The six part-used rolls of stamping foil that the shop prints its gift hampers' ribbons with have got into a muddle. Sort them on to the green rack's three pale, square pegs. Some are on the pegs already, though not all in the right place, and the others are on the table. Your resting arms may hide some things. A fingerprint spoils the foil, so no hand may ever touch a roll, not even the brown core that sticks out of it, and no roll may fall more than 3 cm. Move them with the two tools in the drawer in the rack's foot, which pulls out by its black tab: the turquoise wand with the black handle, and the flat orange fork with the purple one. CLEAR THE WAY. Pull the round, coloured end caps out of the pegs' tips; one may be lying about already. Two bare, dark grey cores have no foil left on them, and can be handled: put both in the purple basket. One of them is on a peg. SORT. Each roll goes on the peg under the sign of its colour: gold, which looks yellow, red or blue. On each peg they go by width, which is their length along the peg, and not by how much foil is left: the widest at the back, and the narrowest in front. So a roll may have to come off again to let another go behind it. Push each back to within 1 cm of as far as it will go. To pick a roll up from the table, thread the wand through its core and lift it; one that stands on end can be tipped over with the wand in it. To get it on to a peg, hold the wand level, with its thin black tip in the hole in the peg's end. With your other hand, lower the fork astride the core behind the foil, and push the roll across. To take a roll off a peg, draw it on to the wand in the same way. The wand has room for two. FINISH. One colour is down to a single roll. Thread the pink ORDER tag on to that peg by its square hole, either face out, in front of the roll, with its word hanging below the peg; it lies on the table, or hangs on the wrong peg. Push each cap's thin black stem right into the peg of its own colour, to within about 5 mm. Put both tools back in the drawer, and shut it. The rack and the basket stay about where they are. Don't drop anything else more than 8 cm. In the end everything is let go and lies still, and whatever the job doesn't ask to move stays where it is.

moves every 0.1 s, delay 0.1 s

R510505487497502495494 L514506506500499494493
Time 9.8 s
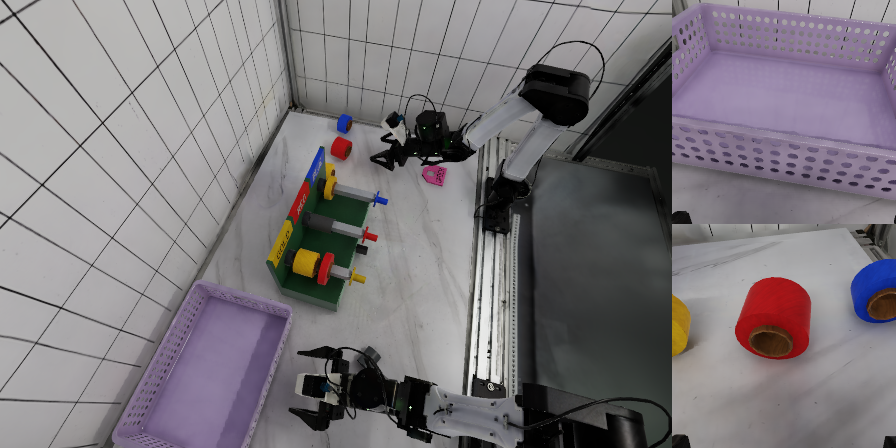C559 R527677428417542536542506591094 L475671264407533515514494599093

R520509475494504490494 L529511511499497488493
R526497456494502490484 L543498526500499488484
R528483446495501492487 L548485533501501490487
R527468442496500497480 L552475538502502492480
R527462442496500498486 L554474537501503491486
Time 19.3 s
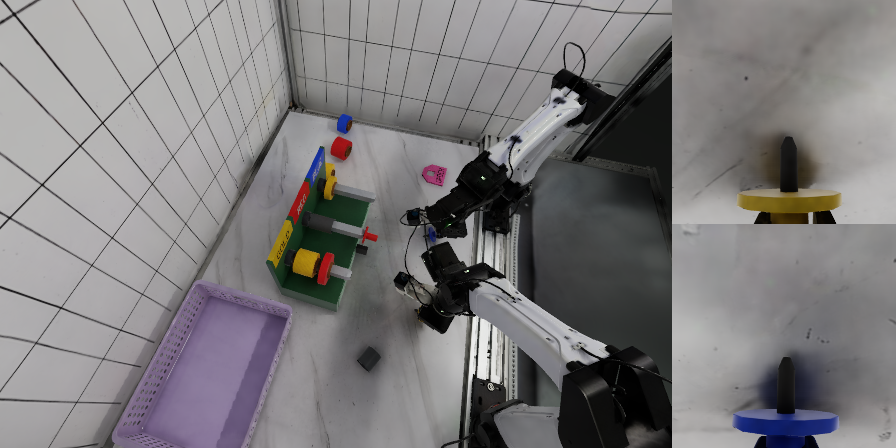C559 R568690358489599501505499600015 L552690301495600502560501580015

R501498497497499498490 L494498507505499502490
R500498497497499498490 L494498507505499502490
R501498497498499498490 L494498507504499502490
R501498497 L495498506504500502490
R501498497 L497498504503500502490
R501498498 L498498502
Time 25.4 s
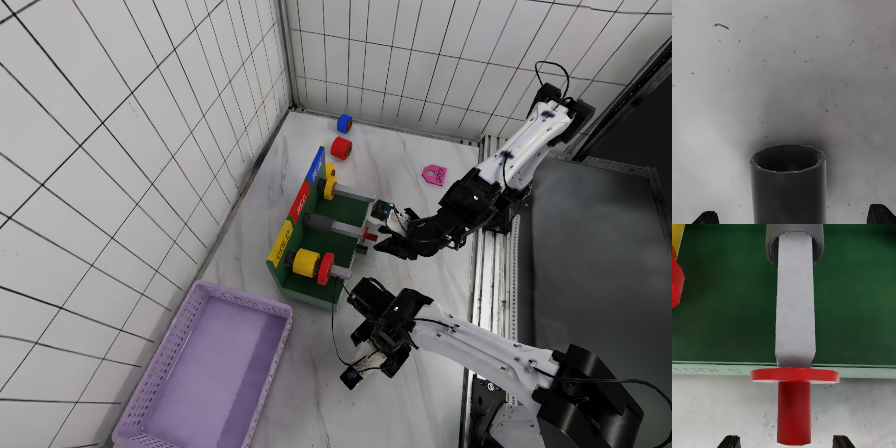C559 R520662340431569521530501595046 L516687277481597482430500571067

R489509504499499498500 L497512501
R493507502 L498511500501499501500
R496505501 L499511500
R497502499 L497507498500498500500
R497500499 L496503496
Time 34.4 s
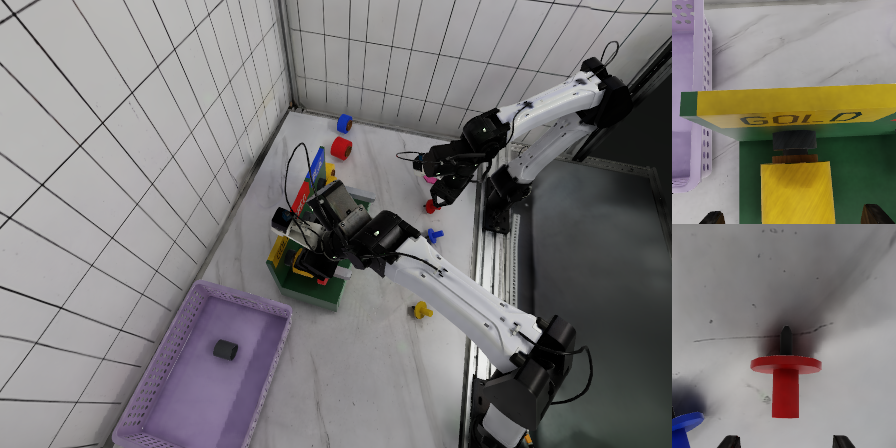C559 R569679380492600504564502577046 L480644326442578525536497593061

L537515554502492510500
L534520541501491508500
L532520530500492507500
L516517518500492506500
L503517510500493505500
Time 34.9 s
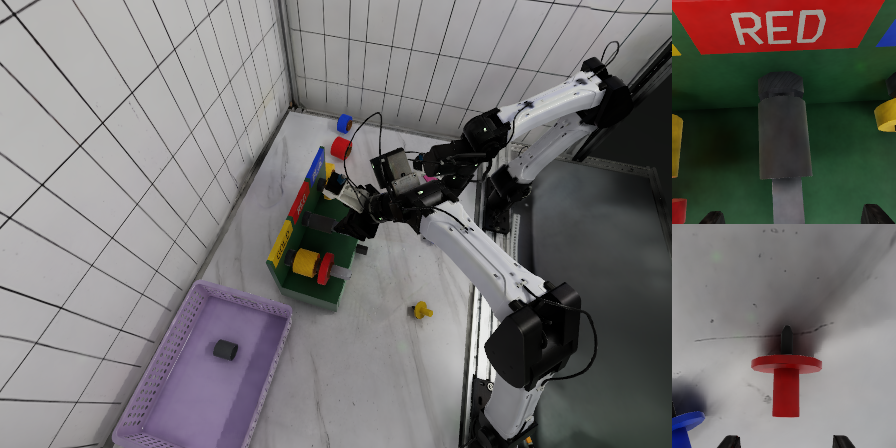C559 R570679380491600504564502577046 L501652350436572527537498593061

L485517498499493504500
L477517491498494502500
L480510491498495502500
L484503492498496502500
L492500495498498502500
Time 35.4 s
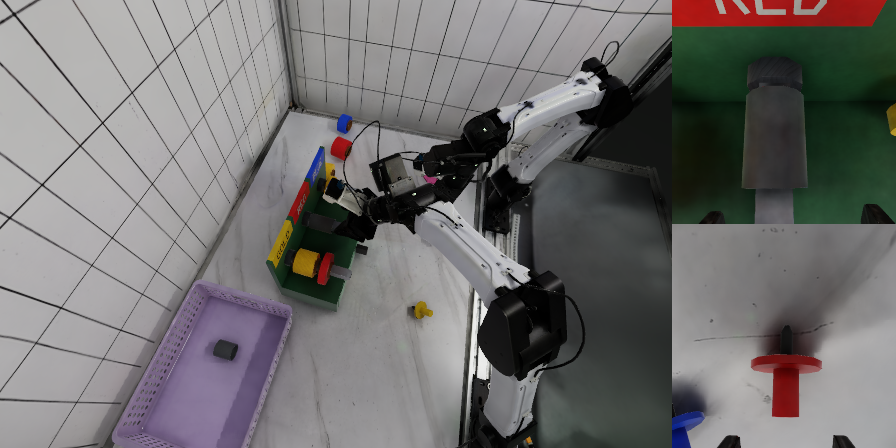C559 R570679380491600504564502577046 L497658350435572523531498595061

L495499497498499502500
L495499497498499502500
L495499497498499502500
L495498497498499502500
L496498497
L496497497
L497496498
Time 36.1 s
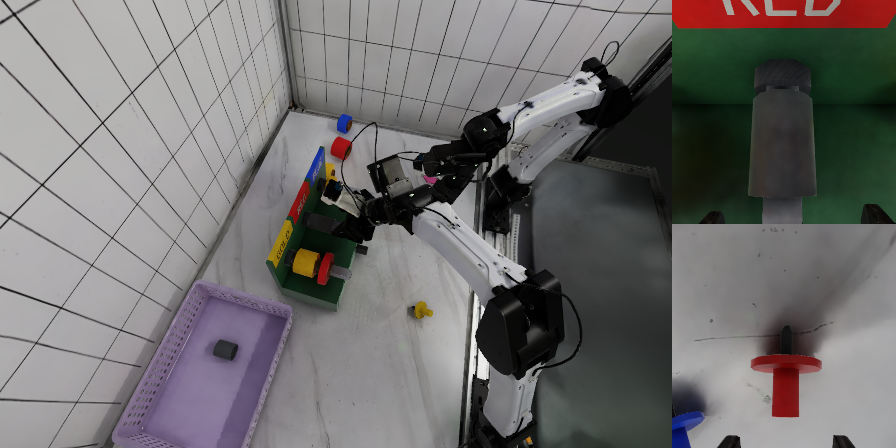C559 R570679380491600504564502577046 L496658350434572522531499595061

L498497499
L500497500
L500497501
L501498501
hold
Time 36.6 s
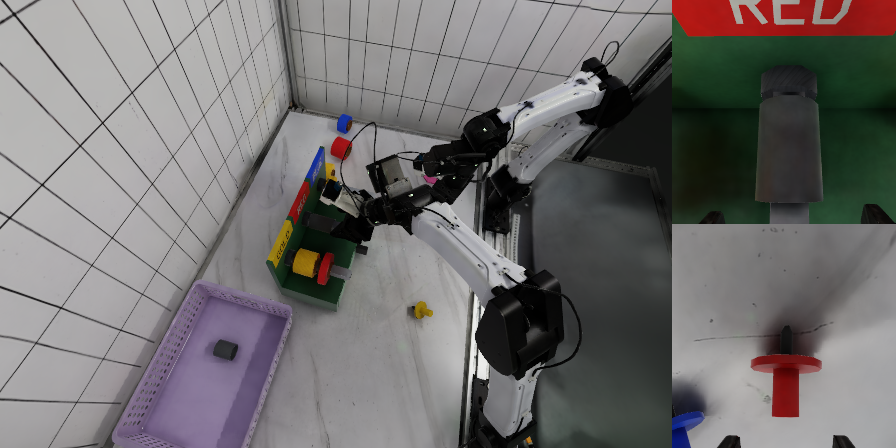C559 R570679380491600504564502577046 L495658349433571521530500595061

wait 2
L496505501
L491509501501500500500
L488513502
L487514503
L490516505
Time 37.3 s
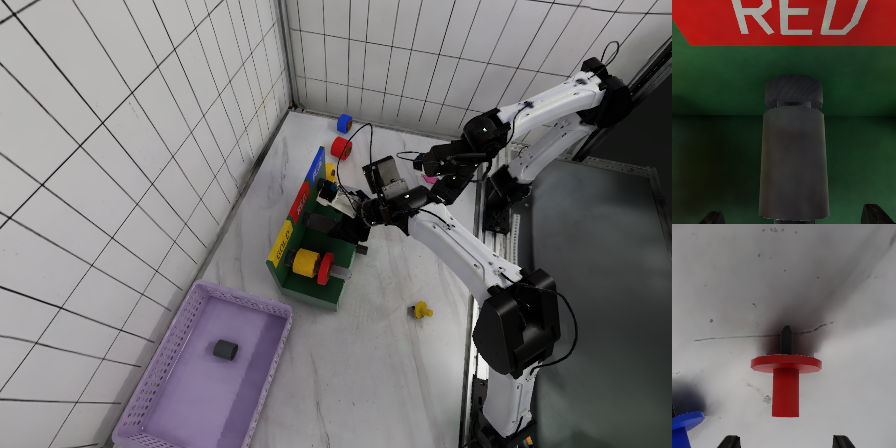C559 R570679380491600504564502577046 L493659349432571521530500596061

L492517506
L494517506
L494516505
L497512504
L500510503500501498500
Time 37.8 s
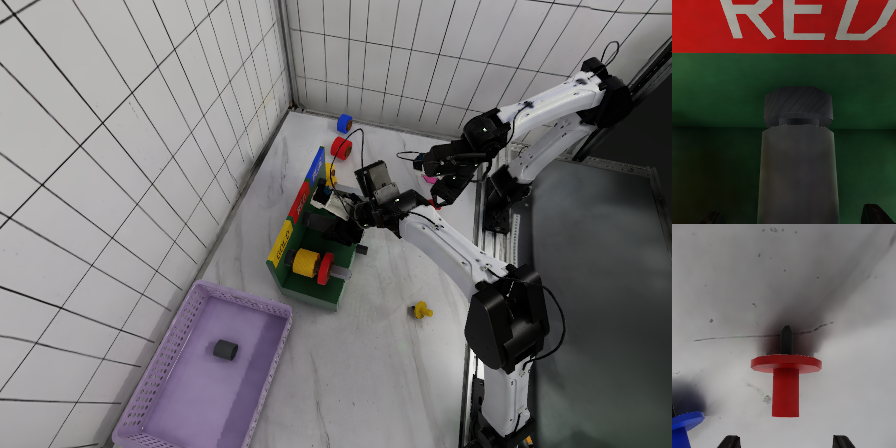C559 R570679380491600504564502577046 L489663350432570521529500596061

L502509503
L502509502
L502507502
L502505502
L502505502
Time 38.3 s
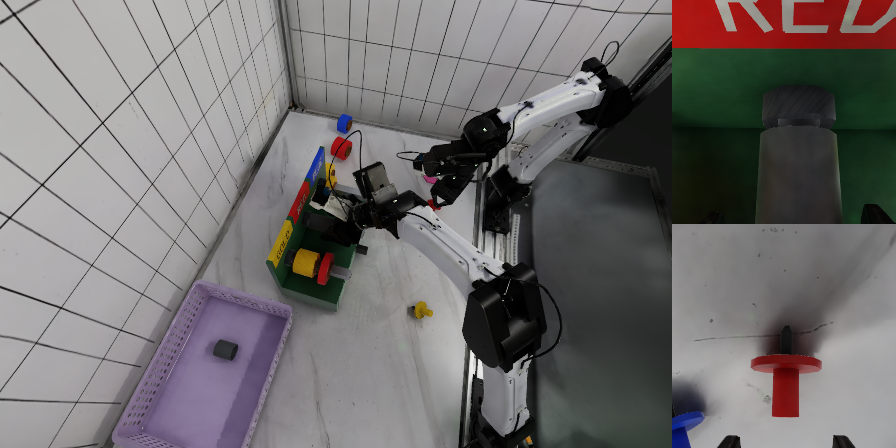C559 R570679380491600504564502577046 L489664350432570520529501596061

L502504502
L501504501
L501502501
hold
hold
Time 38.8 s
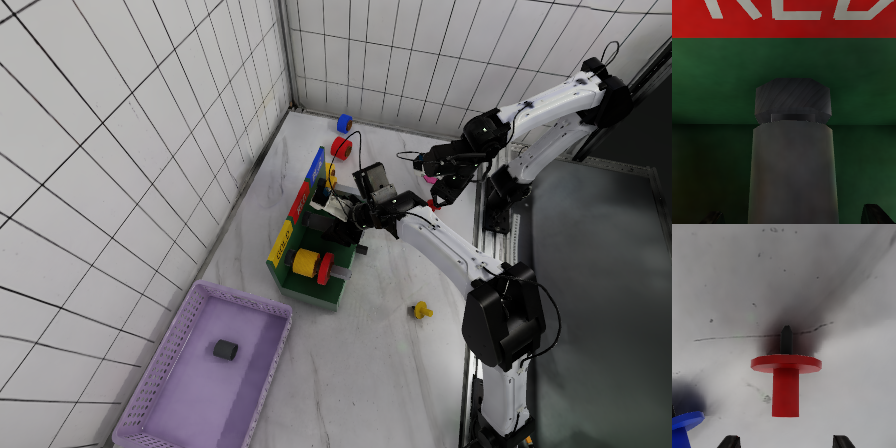C559 R570679380491600504564502577046 L490665351433571521530500595061

hold
L500501500500500501460
L500501500500500501460
L500501500500500500460
L501501499500500500463
L501501499500500500463
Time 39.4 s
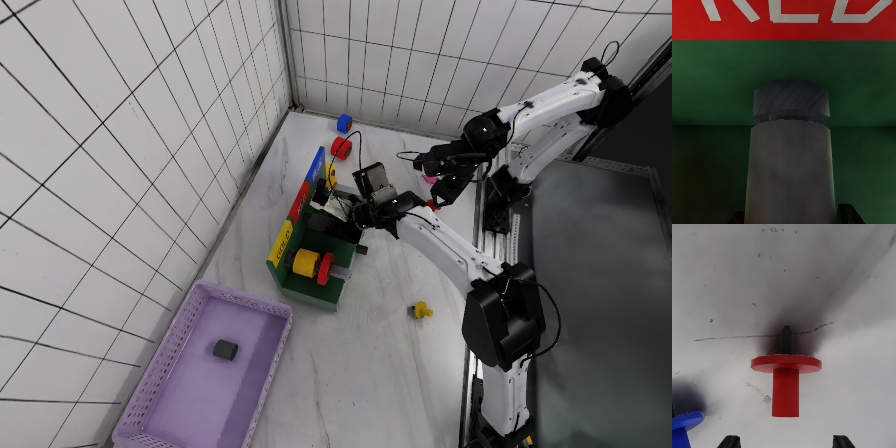C559 R570679380491600504564502577046 L489665351433571521530500595038

L501501499500500500463
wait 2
L501500498
L501500498
L501500498
L501500498
L501500498
L501500498
L501500498
L501500498
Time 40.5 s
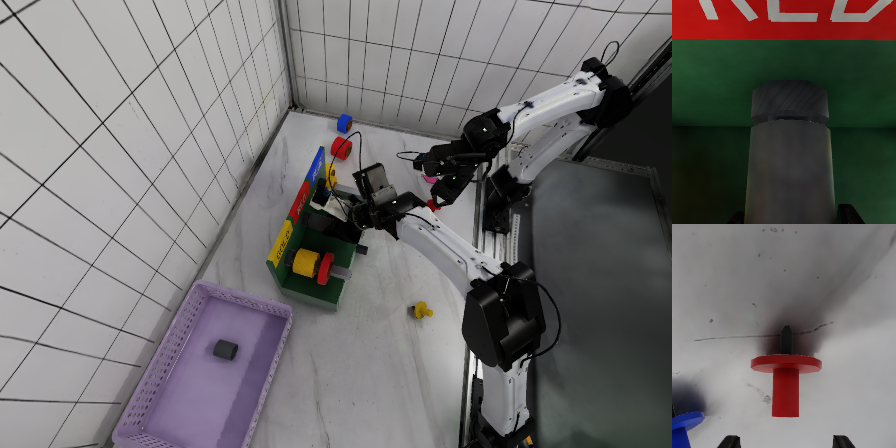C559 R570679380491600504564502577046 L489665351433571522530499595038

L501500498
L501500498
L501500498
L517491498502499501490
L533481498504498503490
L541481493504498503490
L541484492503498503490
L535486489503497503490
L532488488503496502490
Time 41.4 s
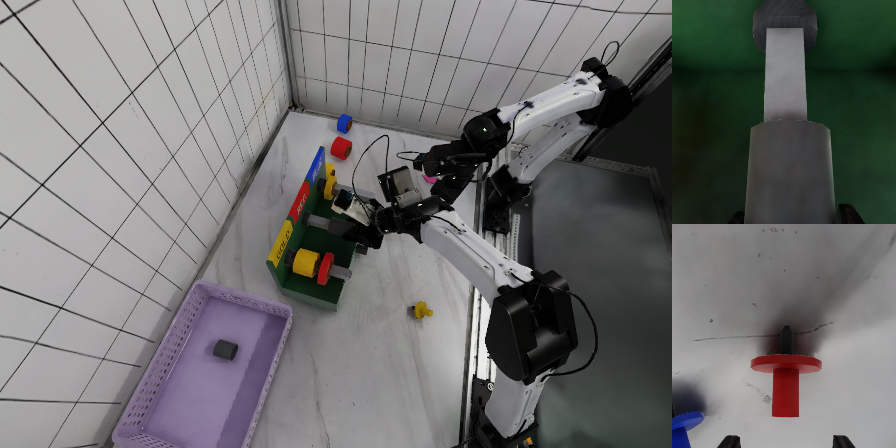C559 R570679380491600504564502577046 L503665347434572521531501595038

L532487489504496503490
L532487489504496503490
L532487490504496503490
L531488490505496503490
L531488491505498503490
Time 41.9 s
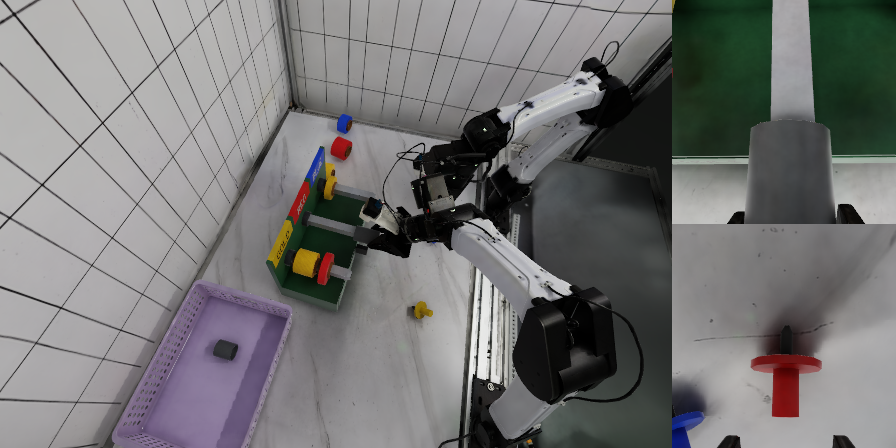C559 R570679380491600504564502577046 L520665341434572520531502595038

L531489492504499502490
L517488490505498499490
L503488487505496496490
R480503493507496510500 L488484474505496491490
R460505486513492520500 L480480464505497487490
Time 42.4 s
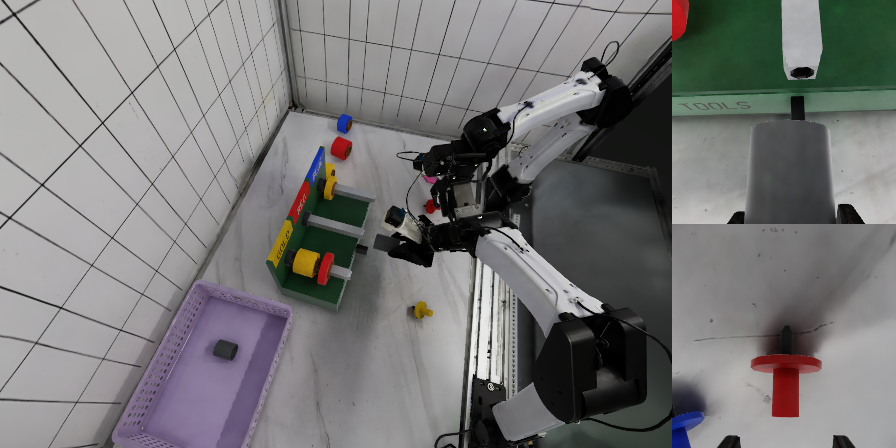C559 R569679380491599505564502577046 L528665335437575520532502595037

R444503472517488530500 L470467453507496484490
R434499464517486537500 L467457449510497483490
R431493458517487543500 L463456446510497483490
R430489456516487546500 L461457446510498484490
R433487453516490547500 L452468453507498487490
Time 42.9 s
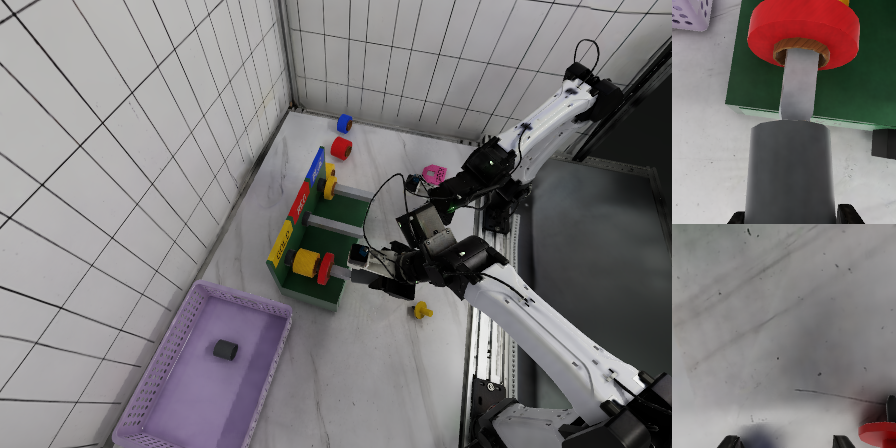C559 R552682364453587517540504592046 L511652308452586518515488598037

R436484451515493548500 L445479457504497489490
R439480449513496547500 L438488471502499497490
R442475449511499546500 L434494483501501504490
R449477454508501540500 L436510489495504508490
R457480458507502535500 L434519491492505513490
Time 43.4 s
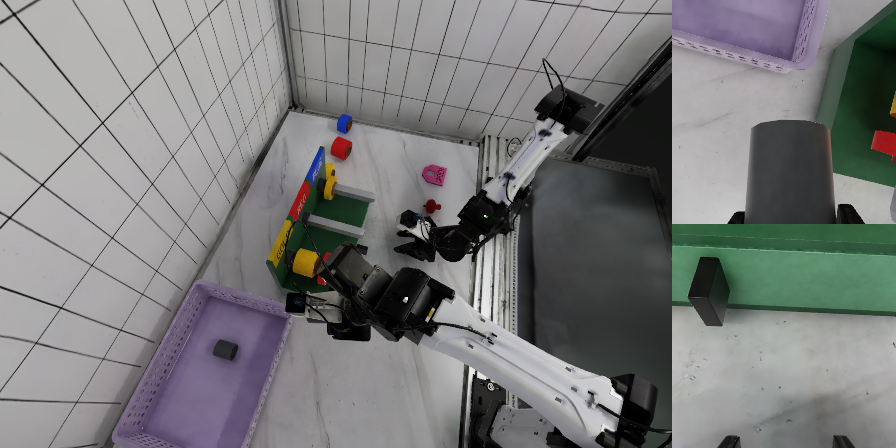C559 R535684348421557522526499596046 L491651291459590513505488599037

R458481474503504527500 L426518487491505515490
R460485490501506521500 L419514480492505517490
R465487500499505514500 L416508469495504514490
R470491503498504510500 L415499464499505512490
R480489500498503507500 L413490459502505511490
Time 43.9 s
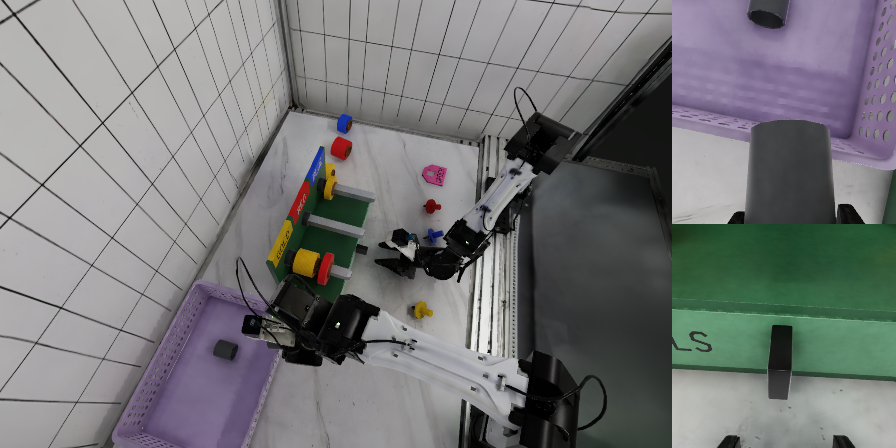C559 R522685342411537527528497596046 L469664280456590504508500600037

R488487495497501506500 L416488456503505510490
R493488494498500505500 L419491461502506512490
R494490495498500504500 L423496468502506514490
R494491495497501504500 L436507481501506513490
R495491495497501504500 L443513491501506513490
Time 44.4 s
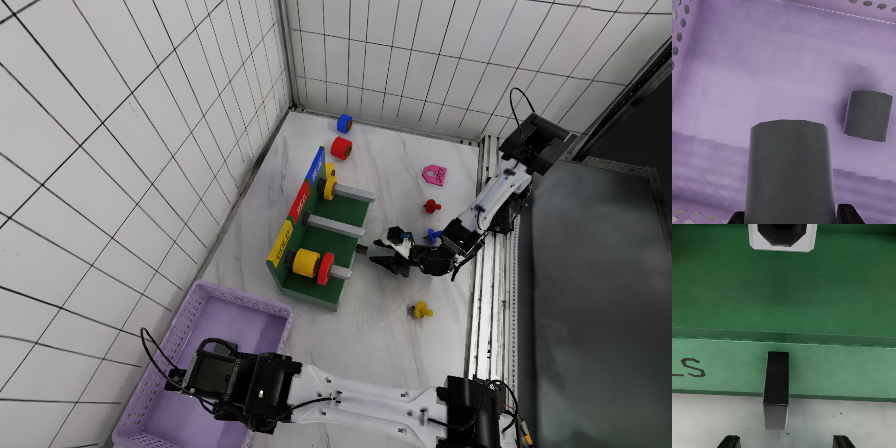C559 R520684343410535528529497596046 L439667259449586504507500600037

R495491495497501504500 L452520499501505511490
R495491495497501504500 L456523503502504510490
R495492496497501504500 L464526504502503509490
R497494497498501503500 L471527503502502507490
R498497499 L475519502502502508490
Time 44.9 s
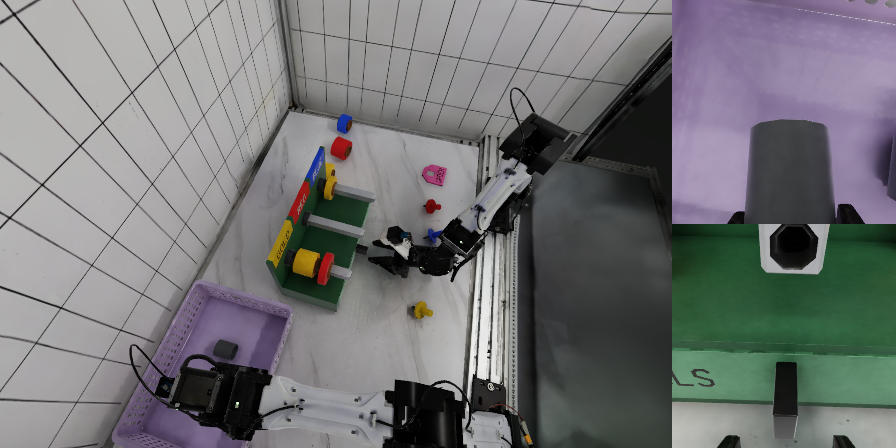C559 R519682342410533527529500596046 L431681259449586505511501599037

L478515501502501507490
L482513500502501506490
L483513500501501506490
L485509500501501506490
R501502500 L485505501501501505490
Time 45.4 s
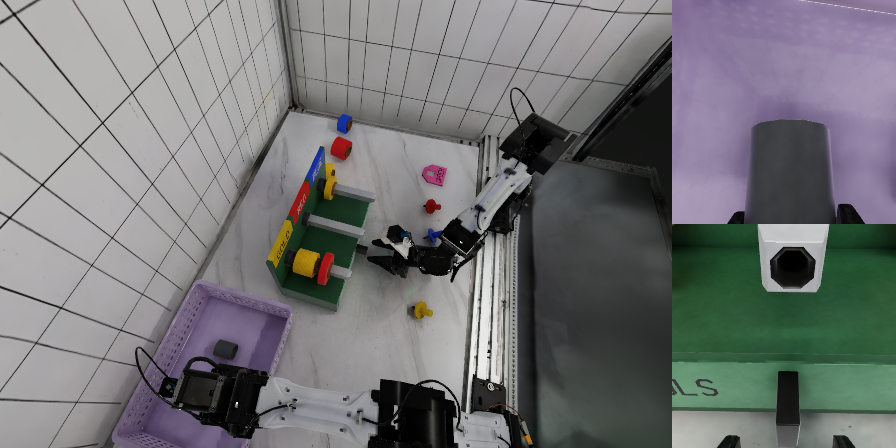C559 R518681342409532528530501596046 L430687259449586506511500599037

L485502501502501506490
R500502500 L484500500502501506490
R500502501 L484499501502501506490
L485499500501500506490
R501502500 L487499500501500505490
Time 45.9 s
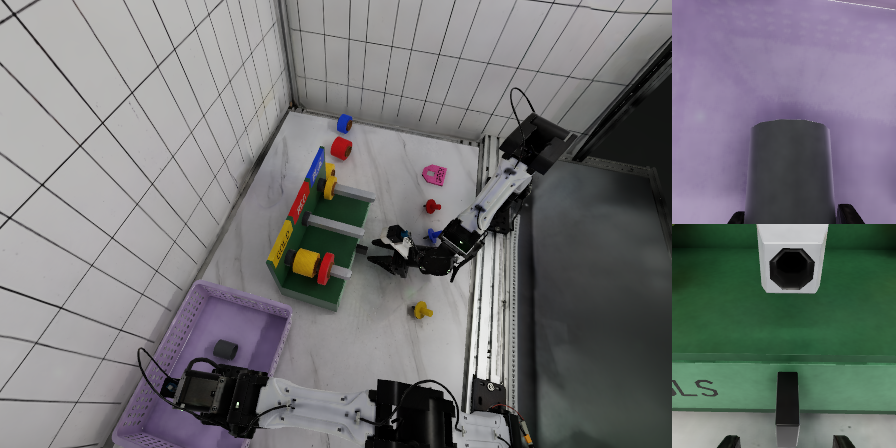C559 R518681342409532528530501595046 L429688259448585506512500599037

R501502500 L489496501501500504490
L492495501501500503490
L494494500
L497495500
L499496500
